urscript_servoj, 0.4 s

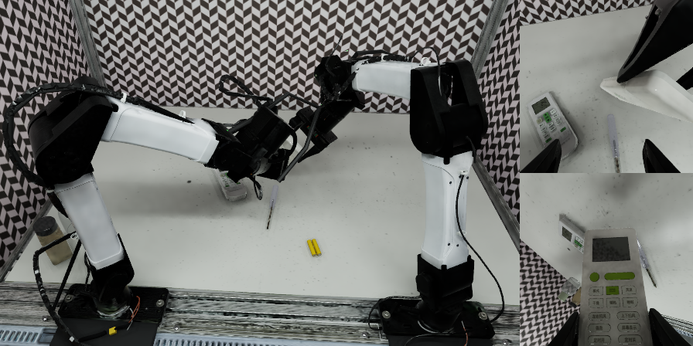R joints 24 112 92 -55 -35 61, 348 -38 139, -5 61 -79, -54 -68 -49, 55. L joints -57 88 54 -11 -35 -28, 298 23 147, 78 -17 -60, -24 -97 -3, 69. Camera -393 4 707, 75 4 -66, 5 -100 0
servoj([0.4133, 1.9523, 1.6086, -0.9536, -0.6104, 1.0671]) # right
rq_move(106) # right
servoj([-0.9903, 1.5428, 0.9438, -0.2005, -0.6057, -0.4906]) # left
rq_move(67) # left

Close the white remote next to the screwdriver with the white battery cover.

servoj([0.4977, 1.9249, 1.6070, -0.8264, -0.2666, 0.9508]) # right
rq_move(121) # right
servoj([-0.9736, 1.6956, 0.9446, -0.3463, -0.7993, -0.9041]) # left
rq_move(64) # left
